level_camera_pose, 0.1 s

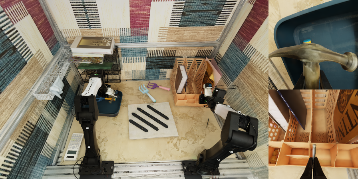R 493 752 578, 2 59 81, 100 0 -3, 4. L -214 779 612, 13 97 21, -31 24 -92, 24. Camera 885, -1 76 65, 100 1 0
R623688394502559581600500497004 L447695403513597521469524408024

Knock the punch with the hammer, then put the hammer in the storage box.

R625686396504557582600500495000 L447698398513599509468513406000
